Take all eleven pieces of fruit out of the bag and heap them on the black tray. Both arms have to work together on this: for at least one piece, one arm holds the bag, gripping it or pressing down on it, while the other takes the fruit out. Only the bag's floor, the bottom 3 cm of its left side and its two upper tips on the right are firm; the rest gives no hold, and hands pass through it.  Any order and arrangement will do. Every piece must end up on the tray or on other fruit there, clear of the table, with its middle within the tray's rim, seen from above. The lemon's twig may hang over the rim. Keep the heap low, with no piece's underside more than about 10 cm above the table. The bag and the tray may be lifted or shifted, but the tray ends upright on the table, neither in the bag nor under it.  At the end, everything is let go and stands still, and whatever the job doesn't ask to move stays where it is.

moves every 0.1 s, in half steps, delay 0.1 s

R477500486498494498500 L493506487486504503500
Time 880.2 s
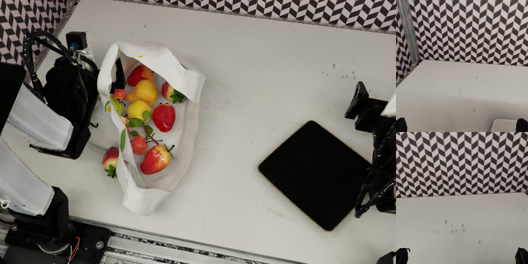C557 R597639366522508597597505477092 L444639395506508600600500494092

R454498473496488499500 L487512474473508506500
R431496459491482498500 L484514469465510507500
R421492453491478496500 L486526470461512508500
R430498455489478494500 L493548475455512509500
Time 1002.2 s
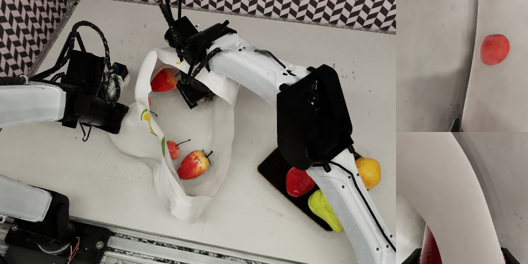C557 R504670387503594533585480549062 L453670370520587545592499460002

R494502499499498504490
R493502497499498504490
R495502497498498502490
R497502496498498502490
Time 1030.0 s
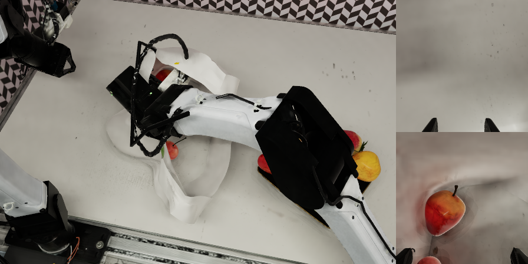C557 R484657379510558581584538462083 L424646391519587545593500463039

hold
hold
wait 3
R486508519
R475514540500500498500
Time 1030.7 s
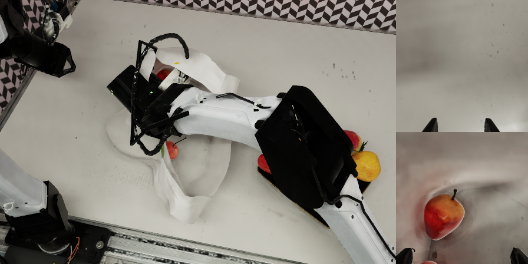C557 R485656380511558581584539461083 L424646391519587545593500463039

R469526561
R477540570495498497500
R489538555493498495500
R498542551491496498500
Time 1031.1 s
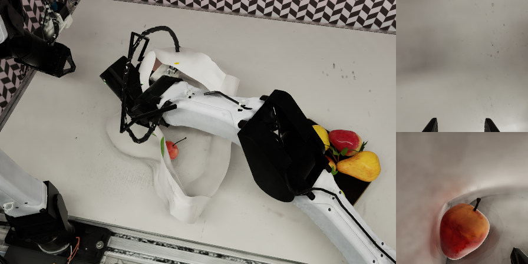C557 R479660390511556582583541461083 L424646391518587545593500463039

R501542547492494500500
R500536539494492499500
R498534533494492499500
R495522517494492501495
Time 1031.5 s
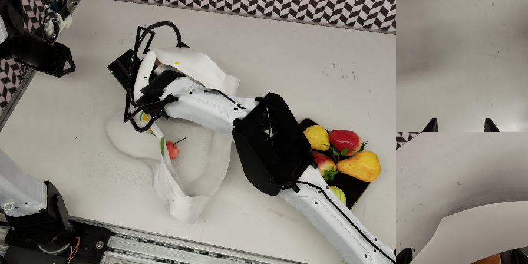C557 R480665398513557581583539460083 L424646391518587545593500463039

R489510506496492503495
R489504498496494503490
R489502498496494503490
R489502498496494503490
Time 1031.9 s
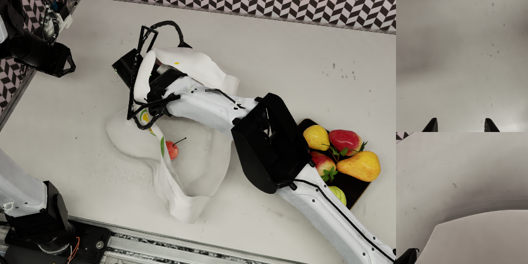C557 R481667400513558581583538460074 L424646391518587545593500463039

R489502498496494503490
R491502498498496502490
R494500499498498502490
R496498501500498500490
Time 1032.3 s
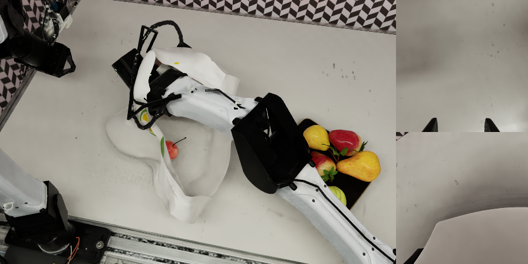C557 R480668400511559580584538461060 L424646391518587545593500463039

R498498500500500500490
R500502500500500500490
R502502500500500500490
R502504500500500500495
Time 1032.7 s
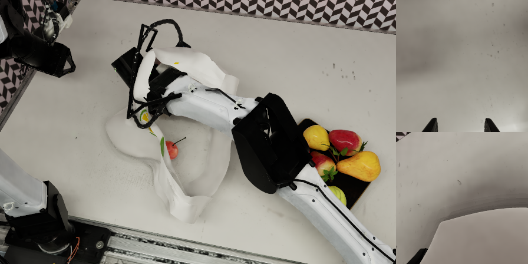C557 R480667400510559580584539461057 L424646391518587545593500463039

R502504500500500498495
R500482492500500498495
R501460485500500500505
R504430471500498498500
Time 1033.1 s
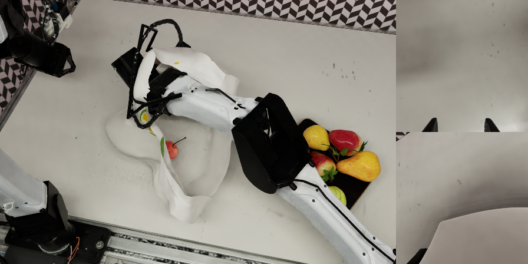C557 R480667400510559580584538461057 L424646391518587545593500463039

R508398458499498496500
R514384436499494496500
R513378422502492498500
R518390415504490497500
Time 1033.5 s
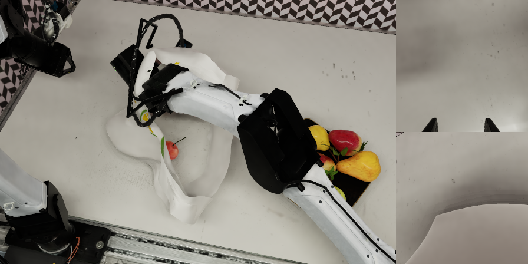C557 R483662394511562578586533461057 L424646391518587545593500463039

R518408417504490497500
R522426416504490497500
R526436417505492495500
R528436417505492495500
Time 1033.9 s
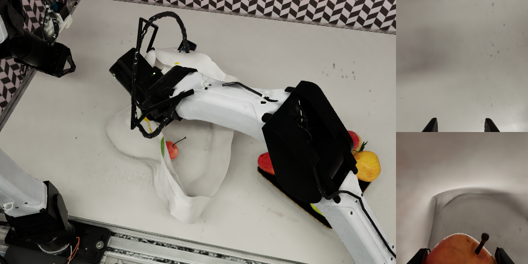C557 R486654380509564576590528466057 L424646391518587545593500463039

R529432419507490496500
R531430420507490496500
R538432423507490496500
R542434424507492495500
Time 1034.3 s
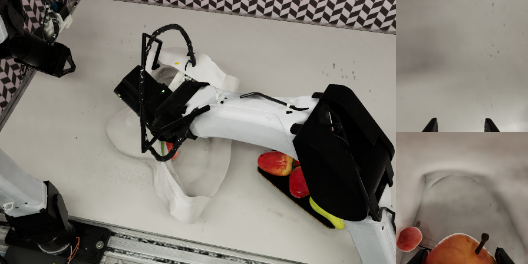C557 R491650367508565575593523471057 L424646391518587545593500463039

R546440425505492495500
R555446428503490493500
R565452428502490489500
R570456431500490490500
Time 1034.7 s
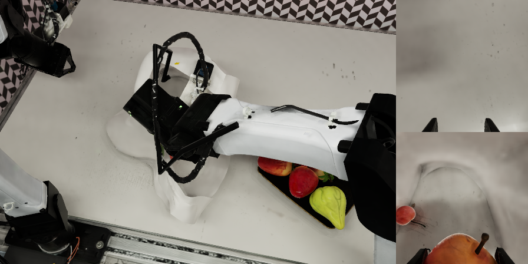C557 R498645356505566575595519477057 L424646391518587545593500463039

R575462438500488490500
R581466445498486490500
R585472448496486489500
R586478460494484491500
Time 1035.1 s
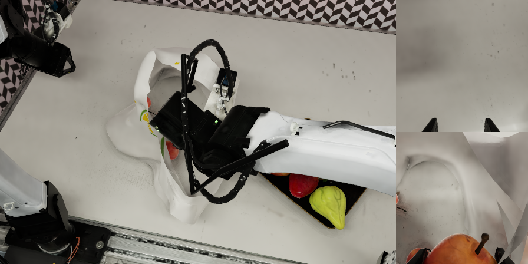C557 R509641346504567574597514482057 L424646391518587545593500463039

R590484472492484491500
R594492479492484489500
R593494487492484491500
R590498490490482492500
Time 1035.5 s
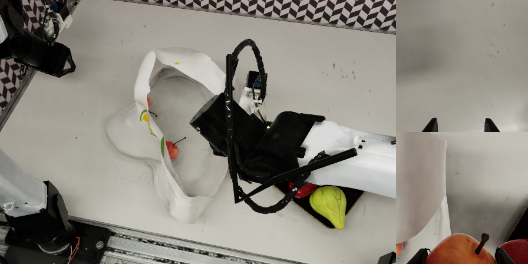C557 R523640342503570572599508488057 L424646391518587545593500463039

R587498495491480494500
R584498502493480495500
R580502502493478495500
R576502503493478495500
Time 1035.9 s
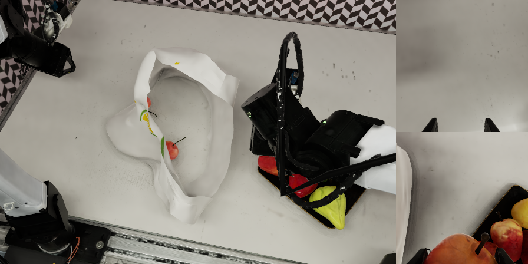C557 R539641343503574567600503492057 L424646391518587545593500463039

R571502506495478497500
R562502506496478499500
R550502504498480498500
R535498503500480500500
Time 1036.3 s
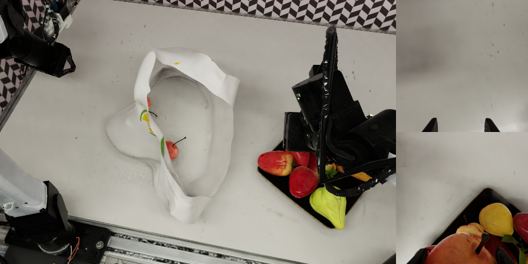C557 R554642345502577564600500497057 L424646391518587545593500463039

R516496501502482502500
R514494499502486502500
R512492500505488503500
R516492501505492503500
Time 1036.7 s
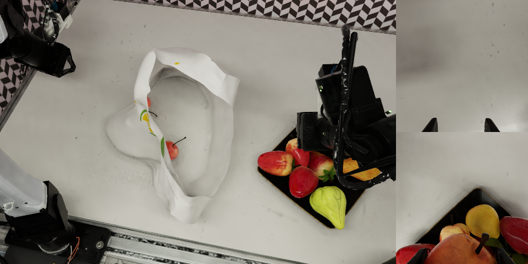C557 R559643345500579562600498503057 L424646391518587545593500463039

R516492501505492503500
R513492502505494503500
R510492500505494503500
R510492500505494505500
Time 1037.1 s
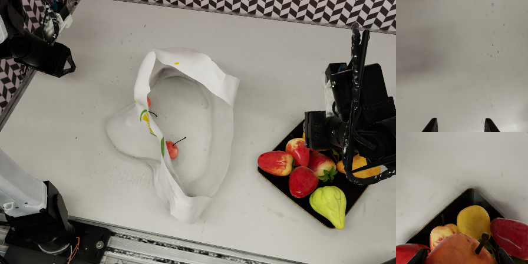C557 R562644346500579561600497504057 L424646391518587545593500463039

R510492500507494505500
R506492499507496505500
R498490498507496505500
R496488499507496505500
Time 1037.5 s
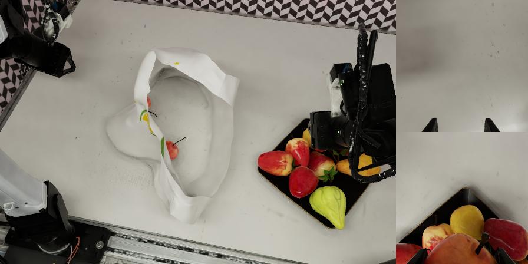C557 R564644346499580560600497505057 L424646391518587545593500463039

R496488499507498505500
R496488499507498505500
R498488498507498505500
R498490500507500505500
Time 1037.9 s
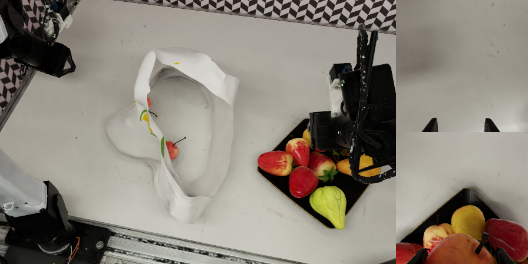C557 R564644346498579561600498506057 L424646391518587545593500463039

R498494500
hold
hold
hold
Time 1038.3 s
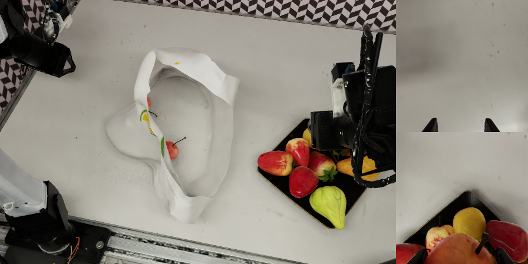C557 R564643346497578563600499506057 L424646391518587545593500463039

hold
R496504501499492494500
R493508504499484486500
R491512506500478482500
R489516508500474478500
R491536506498480482500
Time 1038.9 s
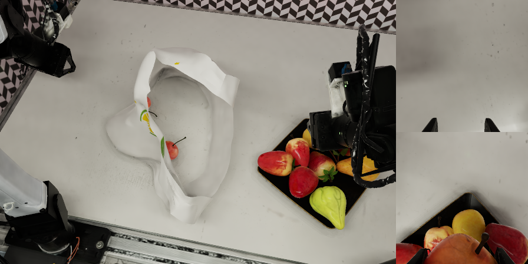C557 R564643347497577564599495512057 L424646391518587545593500463039

R493550504500486488500
R494554501498492492500
R495546503501494494500
R492528510504496497500
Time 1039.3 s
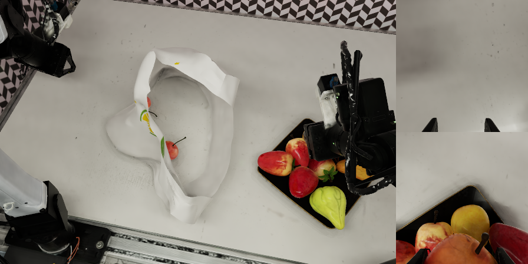C557 R563651346497579562598490518057 L424646391518587545593500463039

R492518510504496497500
R493510507504496497514
R493504505502496498512
R495504503502498498508
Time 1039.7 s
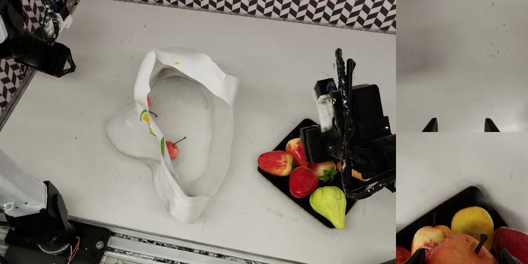C557 R563653347497578563598490518064 L424646391518587545593500463039

R496504501
R496506501
R496506499
R499486494
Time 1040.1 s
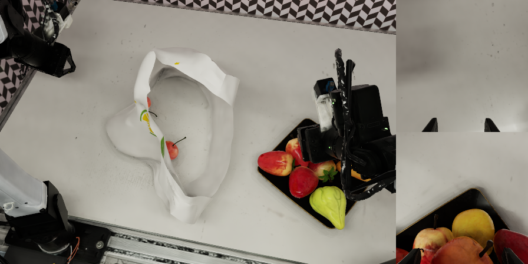C557 R563653347496577564598490519068 L424646391518587545593500463039

R502468489
R488436480497500496500
R473406475
R448408474498502498500
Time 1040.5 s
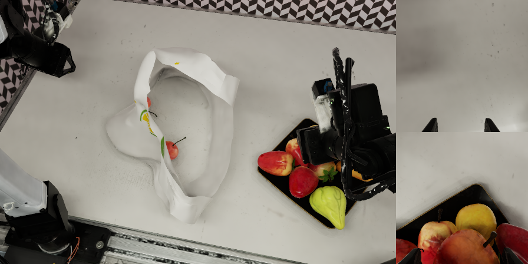C557 R561650345496578562597489521068 L424646391518587545593500463039

R443434469494506499500
R444464464487508496500
R444480466485512495500
R443480471485514495500
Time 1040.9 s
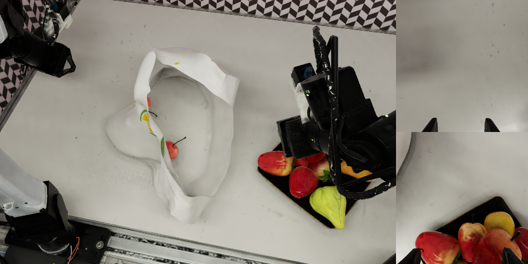C557 R547639342492578562596489526068 L424646391518587545593500463039

R440476477489514496500
R439478482487516496500
R437482482487516496500
R436486484485516495500
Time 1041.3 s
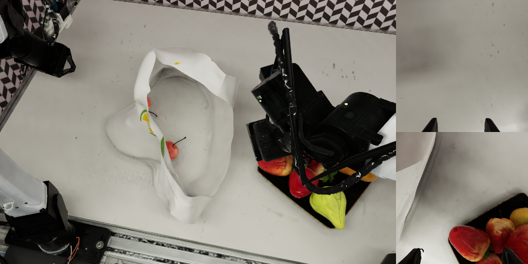C557 R534636338493582557596490527068 L424646391518587545593500463039

R436494484483516495500
R434498489479518496500
R437502490479518496500
R436512495475518495500
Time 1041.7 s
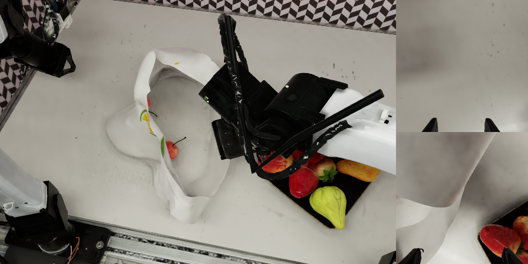C557 R519636337496587550597491524068 L424646391518587545593500463039

R436522495471518496500
R436530497469518496500
R440540498465518497500
R443544499465516497500
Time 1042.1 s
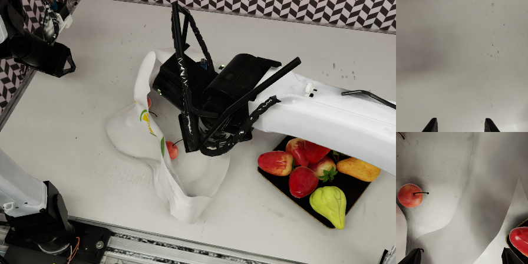C557 R506639339499592540598493518068 L424646391518587545593500463039

R445546503463516497500
R450548506465516497500
R460546506467514496500
R472542504469514496500
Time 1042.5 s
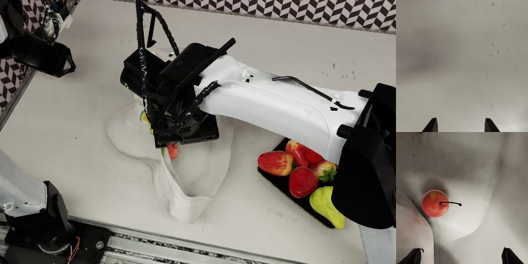C557 R493647342500596527599497514068 L424646391518587545593500463039

R484534501473512495500
R500522498478510494500
R506518499482510493500
R505516497484508493500
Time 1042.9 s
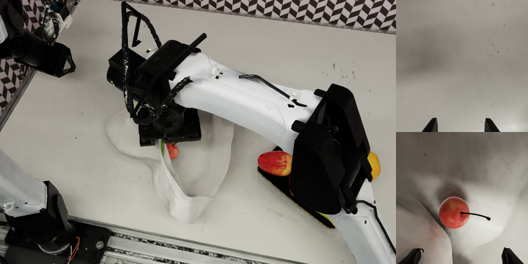C557 R487652343499598518599499511068 L424646391518587545593500463039

R502516502484508493500
R504520501486508493500
R508520500486506493500
R512518500486506493500
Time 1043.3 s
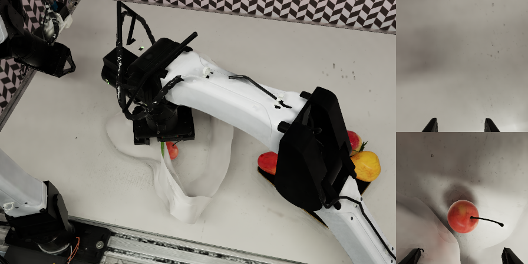C557 R484654344499599514599500510068 L424646391518587545593500463039

R510516500486506493500
R511514502488506492500
R514512499488506492500
R520510496490506492500
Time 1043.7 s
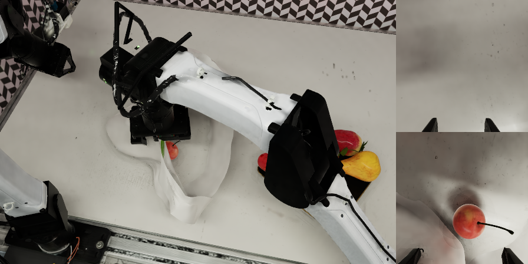C557 R482656345499599512600500510068 L424646391518587545593500463039

R524508495490506492500
R522506496492506491500
R522506498492506491500
R520506498493506493500
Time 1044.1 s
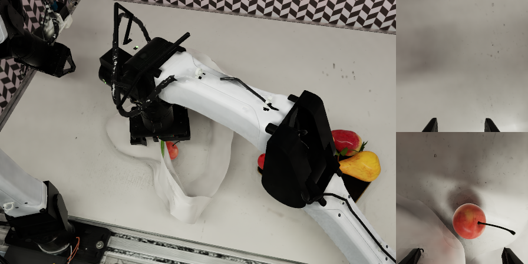C557 R482656345500599511600499509068 L424646391518587545593500463039

R518508498495504493500
R514506497495504495500
R507506496
R501502496
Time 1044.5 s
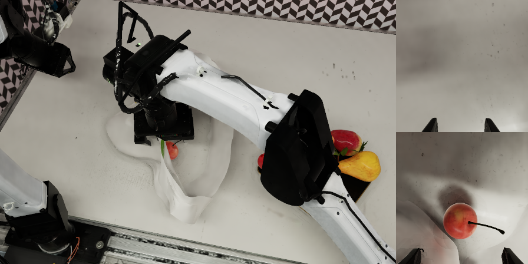C557 R484657345503600508600497507068 L424646391518587545593500463039

hold
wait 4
R507482495502488500500
R518468488502476500500
R507482493502464498496
